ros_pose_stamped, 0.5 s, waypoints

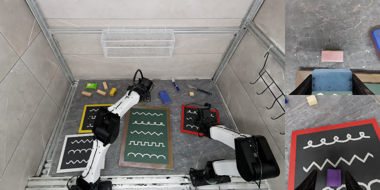R 316 -348 56, 61 -29 -73, -47 -88 -4, 49. L 493 2 99, 53 -8 -85, -11 -99 3, 60. Camera -111 69 898, 62 -7 -78, -11 -99 1
right_pose: {position: {x: 0.3162, y: -0.3483, z: 0.0559}, orientation: {x: 0.902, y: -0.230, z: 0.358, w: 0.069}}
right_gripper: {position: 0.0492}
left_pose: {position: {x: 0.4931, y: 0.0022, z: 0.0992}, orientation: {x: 0.959, y: -0.050, z: 0.276, w: 0.029}}
left_gripper: {position: 0.0597}

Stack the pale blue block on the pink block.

right_pose: {position: {x: 0.3163, y: -0.3479, z: 0.0558}, orientation: {x: 0.903, y: -0.230, z: 0.356, w: 0.067}}
right_gripper: {position: 0.0495}
left_pose: {position: {x: 0.5192, y: -0.0051, z: 0.0804}, orientation: {x: 0.959, y: -0.064, z: 0.275, w: 0.031}}
left_gripper: {position: 0.0435}
